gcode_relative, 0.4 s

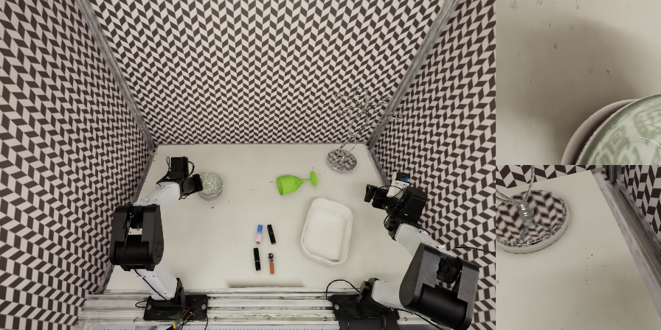R 363 -438 138, 88 -15 -44, -23 -97 -11, 94. L 432 290 85, 58 -9 -81, 18 -95 24, 37. Camera -110 59 876, 63 1 -77, 0 -100 -2

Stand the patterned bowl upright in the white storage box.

T2 G91 G1 X0.2 Y-0.5 Z0.3 A0.0 B0.0 C0.0 S35.6
